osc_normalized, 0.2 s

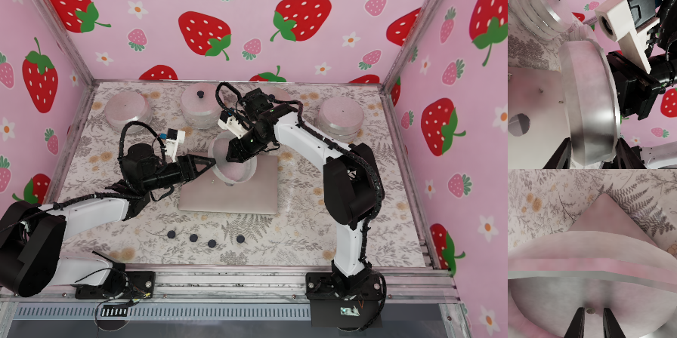R 334 4 129, 2 58 -81, 68 -60 -42, 18. L 288 63 167, 43 -87 -22, -29 -37 88, 42. Camera -144 -49 891, 50 -1 -87, 0 -100 2

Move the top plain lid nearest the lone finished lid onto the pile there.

[-0.083, -0.159, 0.129, -0.065, -0.024, 0.058, -0.03, 0.000, -0.005, 0.013, -0.002, -0.007, -0.003, 0.35]
